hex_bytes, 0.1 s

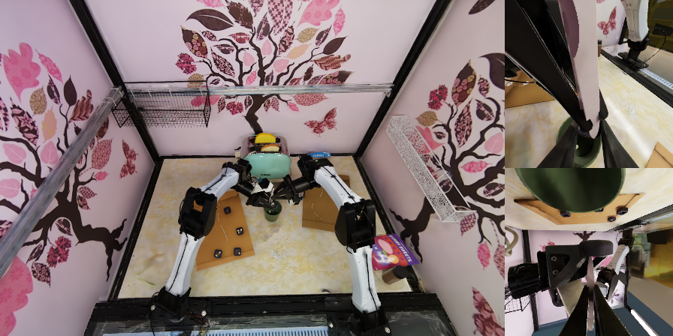R 85 716 467, -92 33 -23, 23 -3 -97, 9. L 74 768 467, 86 36 -37, -40 -1 -92, 31. Camera 907, 0 76 65, 100 0 0

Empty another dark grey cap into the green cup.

8047E17D98217FB7ADFFF801803806800800800C82
